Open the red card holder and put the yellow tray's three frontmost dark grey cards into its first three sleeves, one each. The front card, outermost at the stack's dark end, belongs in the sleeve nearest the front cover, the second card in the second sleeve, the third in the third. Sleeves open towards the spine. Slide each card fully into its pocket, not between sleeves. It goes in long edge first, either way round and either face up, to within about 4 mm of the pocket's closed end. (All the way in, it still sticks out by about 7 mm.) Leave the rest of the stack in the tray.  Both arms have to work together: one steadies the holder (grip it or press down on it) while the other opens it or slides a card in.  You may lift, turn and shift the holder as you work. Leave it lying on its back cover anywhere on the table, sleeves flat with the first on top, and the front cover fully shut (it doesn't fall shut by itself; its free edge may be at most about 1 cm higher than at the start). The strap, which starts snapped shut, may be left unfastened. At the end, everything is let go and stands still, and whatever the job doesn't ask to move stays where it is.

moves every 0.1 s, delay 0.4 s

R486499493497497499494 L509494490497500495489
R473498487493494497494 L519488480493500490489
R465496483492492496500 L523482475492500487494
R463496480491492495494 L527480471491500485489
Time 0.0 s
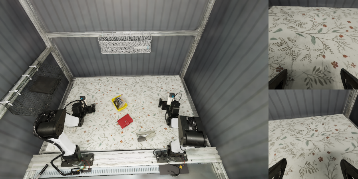C551 R563699385500532595600508497095 L401716385501548588600497501096

R465503478489493495494 L528490466488500484489
R467507479487493495500 L527500463485500484494
R468505480488494494493 L529503461484500483489
R467502481489494494493 L530502461484499482489
R468497484490494495500 L529502462485499483494
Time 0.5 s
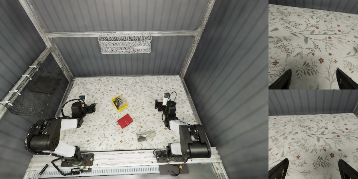C551 R549698380490539592600505508084 L408707378507551586599485501075

R468496484491494495493 L529502461485499483489
R468496483490495496494 L528504460484499483489
R469497483491495496500 L527504461484499483494
R468498483491495496494 L528504461484499483489
R468498483491496496493 L529505461484499483489
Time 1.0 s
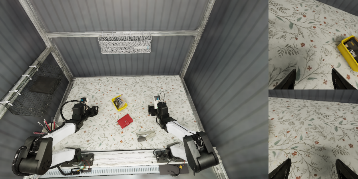C551 R534700371482553583598500521075 L420704366519559578594466502059

R469498484491496496500 L527505462485499484494
R468501484490496496493 L527505462485499484489
R468503483489496496494 L527505462485498483489
R469504483490496496500 L526505464486498484493
R468504483490495496494 L526506463486498484488
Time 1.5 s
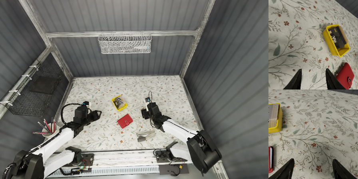C551 R518701363475563573594497534066 L433702354533564569586449507043

R467505482490495495493 L527505464485497484489
R468504484490495496500 L525505466486497484494
R467505483490495496493 L525505467486496484489
R469506483491495496494 L522507469487495485489
R469507483491495496500 L522506472488495486494
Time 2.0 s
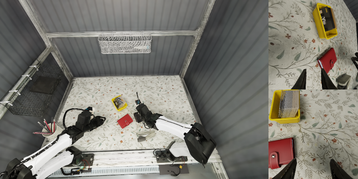C551 R503703356472574561589497545054 L445702340548565559574434513022

R479505487493497497500 L513503484491494489500
R483504490493498498494 L511500491494494490489
R485503491494498498494 L511498493496494490489
R483504491494497498500 L512499492497496491500
R484504490495497498500 L511498493497496491500
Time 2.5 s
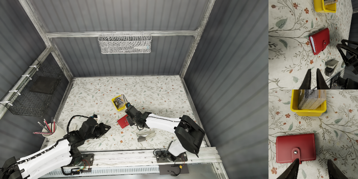C551 R490707349471582550585497553047 L456705326560565547562426524006

R487503492495497499500 L508497496498496492500
R489501493496498499500 L507497498499496493500
R489500494496498499500 L507497497499497494500
R489500494496498499500 L507497498500497494500
R490501494496498499500 L507498498500497495500
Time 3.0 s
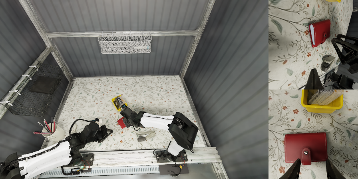C551 R485710346472585545582498557043 L460706322564563544556423530000

R492501494496499499500 L505499499500497495500
R494500495 L503498501500497496500
R496499496 L501498503500497497500
R497498498 L501497503501497498500
R497498498 L500498503
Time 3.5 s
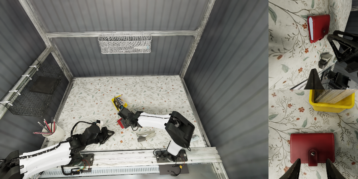C551 R482711345472586542581498559043 L463707320567561543552421531000

R497498498 L500498503
R497498498 L500499502
R498498498
hold
hold
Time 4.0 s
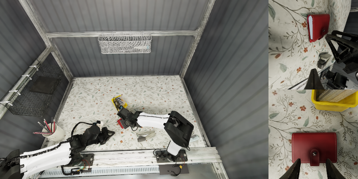C551 R481711345472587541581499559043 L463706320567560545550420532000

hold
hold
hold
hold
R500507503501499501500
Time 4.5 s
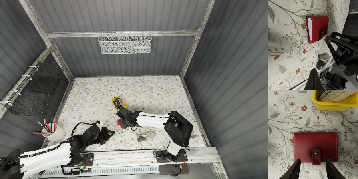C551 R481710344472587540581499558043 L463706320566559546549419533000

R501512505
R502516506501498501500
R504516504
R505516503
R504514503
R504513502
R505514502
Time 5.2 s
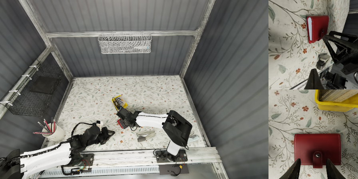C551 R480713344471587539580500559043 L463706320566559546549419532000

R505514502
R505513502
R506512501500499499487
R506510501500499499487
R506509501501499499475
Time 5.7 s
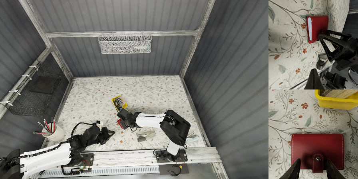C551 R480716345470587539580501560043 L463706320567559546549419532000

R506508501501499499481
R506508500501499499490
R507508500500499499492
R506508500500499499492
R506508500500500499492
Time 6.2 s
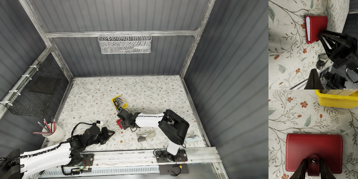C551 R480717345470587539580501560021 L463706320567559546549419532000

R507508500
R507508500
R507508500
R507508500
R507508500
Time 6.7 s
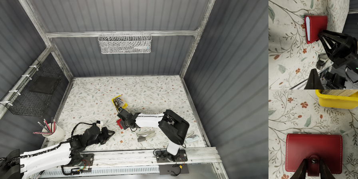C551 R479717345469587540580501561021 L463706320567559546549419532000

R507508500
R507508500
R507508500
R507508500
R507508500
R509504499500492498490
R512500499500484498490
R518500498500478498490
R523500497500474498490
R524500495500472498490
R523500494501470498490
R522500492501469499490
R522500490501468499490
R522500489500468499490
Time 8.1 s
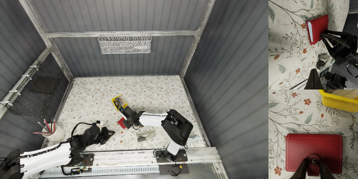C551 R484717347462587532566501575021 L463706320567559546549419532000

R522500487500468499490
R520500486499470499490 L514499505
R520500485499472498490 L528498510
R518500485499475498490 L539493515
R518500486499476498490 L547483522503498495500
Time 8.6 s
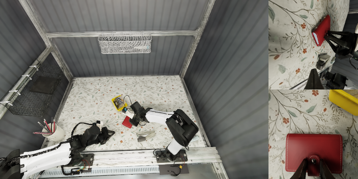C551 R492717348453586520539500592021 L463706320567559546549419532000

R518500487498476498490 L553472526505497491500
R517500488498477498490 L553472527506496490500
R515500488497477499490 L551478526505496492500
R514500487497477500490 L549484525504496493500
R514500487496478500490 L548486524503496494500
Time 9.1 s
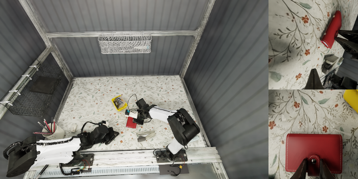C551 R498717347450586508512498599021 L473711322564566541556425534000

R516500487496478500490 L547493523503496494500
R517500487496477500490 L545501522503497494500
R516500486496479500490 L539506520503497495500
R511500486496484500490 L527507515503497495500
R507500485495490500490 L518505512503497494500
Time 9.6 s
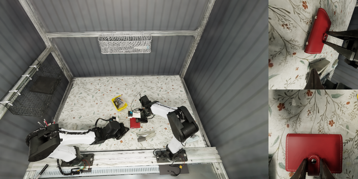C551 R502717348451587497489497599021 L491710329565564542554423533000

R505500485495494500490 L512504510503497493500
R505500486494496500490 L509507509503496494500
R505501487494498499490 L506508508502497496500
R505501487494498499490 L503510506502497497500
R504501487494499499490 L500510505501497499500
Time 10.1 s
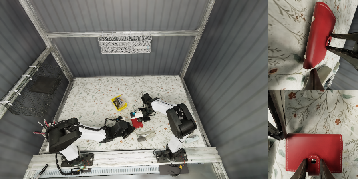C551 R505716348451587491473495596021 L499717332566562542553422532000

R503500488494499499490 L498510504500497500500
R502497489494499500490 L496510504499497502500
R501493491496500500490 L495511504499497502500
R500490495 L495511503499497503500
R499486500 L495511503499497503500
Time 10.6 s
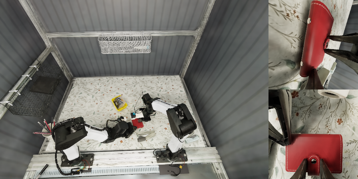C551 R506717346452587488471497596021 L502717333569557544549418530000

R498483502 L494511503499497503500
R498481503 L493511502499497504500
R500483503501501503490 L493511502499497504500
R502485503501502503490 L493510501499498504500
R508490504500503502490 L493510501499498504500
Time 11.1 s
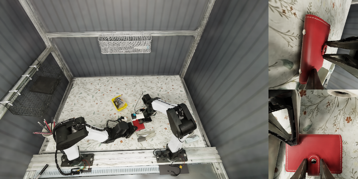C551 R508716344454588484470501595021 L503717333570556544548417530000

R513492506501503502490 L493510501499499505500
R517495506501503501490 L493509501499499505500
R518498507501503500490 L493510500499499505500
R518500506502503498490 L493509499499499504500
R516502505502502497516 L495508498498500504500
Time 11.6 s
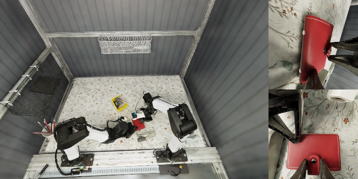C551 R509714345452586483468501595021 L503717333570556545547417530000

R515503505502502496516 L496507497498501503500
R514503505502501496512 L496506497498501503500
R511501506504501497500 L497505497498501502500
R509499507504500497500 L497505497498501502500
R510497509504500498500 L497505497
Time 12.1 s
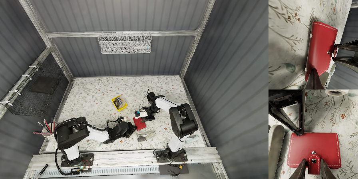C551 R514713346450585482470503596035 L502718334568557547548418531000

R509496509505500498500 L497505497
R507496510505501498500 L498505497
R504498509505501498500 L497505497
R503498509505501498500 L498505497
R503498509505501498500 L498505497
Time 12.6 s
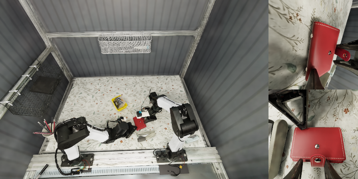C551 R516713345450585481470504595035 L502718334568557547548418531000

R503498509505501498500 L497505497
R502498508505501498500 L498505497
R501498508505501499500 L498505497
R500497507504501500500 L498505497
R499497506503500500500 L498505497
R499499504 L497505497
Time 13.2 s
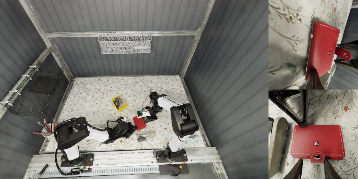C551 R517713346452586482470504595035 L502718334568557547548418531000

R499499502 L498505497
L498505497
L498505497
L498505497
R503500500494506501500 L492495502498507504500
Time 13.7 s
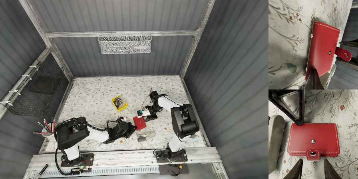C551 R517712348452586485470500595035 L502718334568557547548418531000

R506500501488511501500 L487485506497513506500
R508500501483516502500 L479484515496518508500
R507501498478517502500 L484475520497522503500
R506503494475518503500 L498479520499526499500
R505502493474518504500 L508487518500529497500
R504502494474519504491 L521489510502524495500
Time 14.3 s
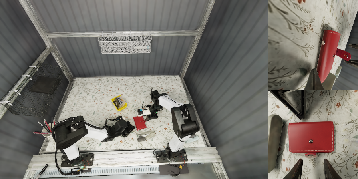C551 R519711351451586487478503598035 L493722337562568541558426534000

R503502494474519505491 L529492504503518493500
R501502495474519505488 L527492498503512494500
R500502495474519505493 L524492497502509495500
R499503497473519505490 L519492496501507496500
R497503498473519505494 L516492495501506496500
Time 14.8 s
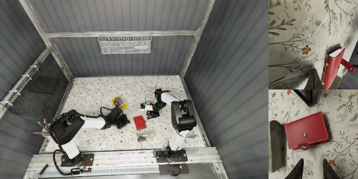C551 R523712353446582479501525597027 L489722347565572525567431526000

R496504498473520505491 L513492495501505496500
R494504497473520506494 L513492494501505496500
R492504497473520506494 L513492494501505496500
R491505498473520506500 L513492495501505496500
R490505498473521506494 L513492495501505496500
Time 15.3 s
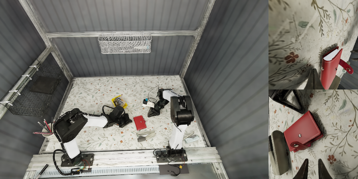C551 R525714356438574473523549584010 L492722347566571524567430523000

R489505497473521505500 L513492494501505496500
R488505497474521505500 L513492494501505496500
R487505498474521506500 L513492495501505496500
R487507498475521506500 L513492495501505496500
R487508497475521506500 L513492494501505496500
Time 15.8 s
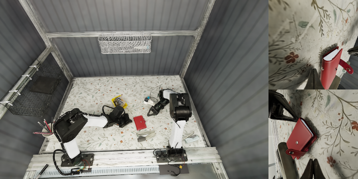C551 R524716357430566471539568561000 L492722347566571524567430523000

R490507495479516505500 L513492494501505496500
R490507494480516505500 L513492495501505496500
R489508494480516505500 L513492495501505496500
R490508493482514505500 L513492495501505496500
R490507493486510505500 L513492495501505496500
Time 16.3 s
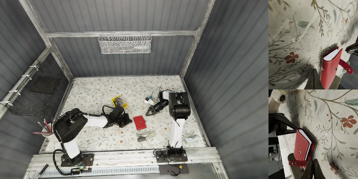C551 R521717358424559474548579537000 L492722347566571524567430523000

R490507494490506505500 L513492495501505496500
R491506493493503505500 L513492495501505496500
R493506493494502505500 L513492495501505496500
R494506491494502504500 L513492495501505496500
R495506490494501504500 L513492495501505496500
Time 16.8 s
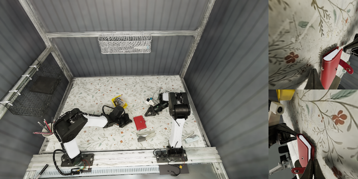C551 R519719359420555477552583520000 L492722347566571524567430523000

R495505490494501504500 L513492495501505496500
R495504491494501504500 L513492495501505496500
R495504492495500504500 L513492494501505496500
R496503494496500503500 L513492495501505496500
R498500497 L513492494501505496500
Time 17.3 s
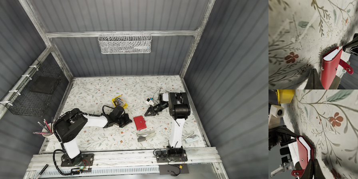C551 R519719358419554478551584517000 L492722347566571524567430523000

R499499498 L513492495501505496500
L513493495501505496500
L513492495501505496500
L513492494501505496500
L513489494501505496500
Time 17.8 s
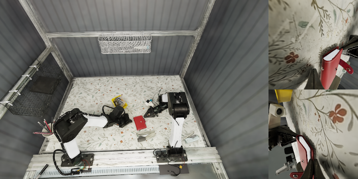C551 R517720357417550476548586514000 L492722347566571524567430523000

L513486495501505496500
L514485495501505496500
L514484495501505496500
L514484495501505495500
L514484495501505495500
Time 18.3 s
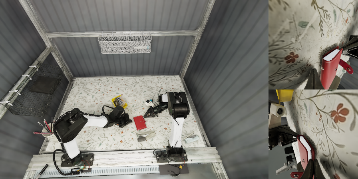C551 R517720357417550476548587514000 L492722347566571524568430523000

L514484496502505495500
L514484496502505495500
L514484496502505495500
L514484497502504494500
L512485499502503494500
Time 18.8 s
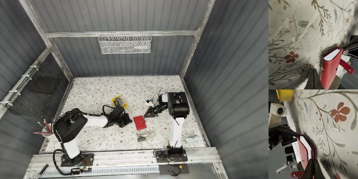C551 R517720357417550476548587514000 L492722347565572523568431523000

L510485503503501494500
L508485506503500495500
L507486508504500495500
L507486508504499495500
L505488507504499496500
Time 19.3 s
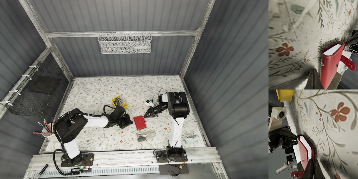C551 R517720357417550476548587514000 L494722344566572519569431522000

L504490506503499497500
L502493505502499498500
L501496504
hold
hold
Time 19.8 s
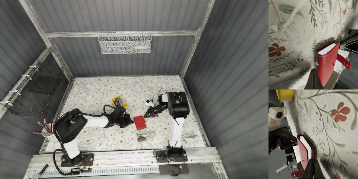C551 R517720357417550476548587514000 L495719345569570520567428520000

hold
R497501499 L499503500
R494502498 L498506500
R494502499 L498506500
R493501500 L498507499
R493499502 L497509498
R492499502 L497510497
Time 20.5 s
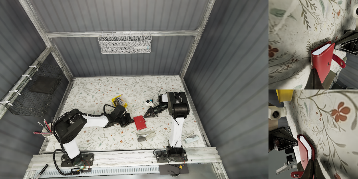C551 R517720356417550475548587513000 L496718346570568521566427519000

R491497502 L496511497
R490497502503501500500 L496511497
R492497503504501500500 L495512497
R494497504504501500500 L495512497498500502500
R497497505504501500500 L495512497498500502500
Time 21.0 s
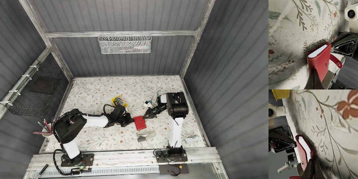C551 R515721354417550474548587511000 L497717347571567522565426518000

R498497505504500500500 L496512496498500503500
R498497505504500500500 L495512496498500503500
R498497505504500500500 L495512496498500503500
R498497505504500500500 L496511497498500503500
R498497504504500500500 L496510496498500503500
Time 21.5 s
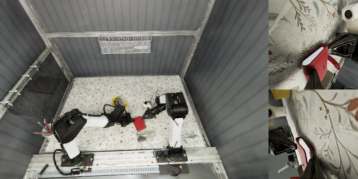C551 R513721354417550474549587511000 L497717347571567522564426518000

R499497503503500500500 L496510496498500503500
R500497502 L496510497498500503500
R501498501 L496509497498500503500
L496508497498500503500
L496508496498500503500
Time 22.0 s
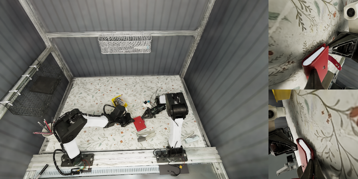C551 R512721355417551476549586514000 L497718347571566523564425518000

L496508496498500503500
L496508496498500503500
L496508497497500502500
L496508497497500502500
L496508497498500503500
L496508496498500503500
L496508496498500503500
L496508496498500503500
L496508497498500503500
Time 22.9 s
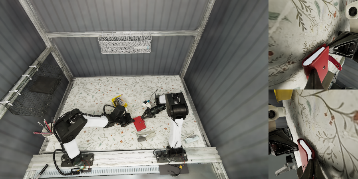C551 R512721355417551475549586514000 L497718347571566523564425518000

L496508496497500502500
R499498501 L496504497497496502500
R499497501 L496500497497492502500
R500497501 L496495498498488503500
L496492499498485503500
L490491496499487503500
L485492493499491502500
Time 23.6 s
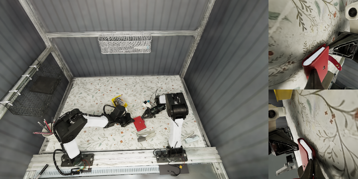C551 R512720355417551475549586514000 L497718347571566523563425520000

L484492493499495501500
L487492495500497500500
L494485500502498497500
L497481501503499496500
L499479502504499495500
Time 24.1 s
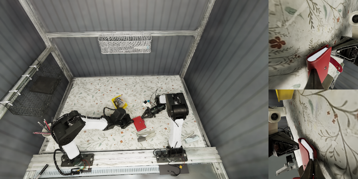C551 R512720355417551475549586514000 L493720344564571529564429529000

L501478503504499495500
L502481504504499495500
L503484506505499495500
L503483506505499494500
L504483506504499495500
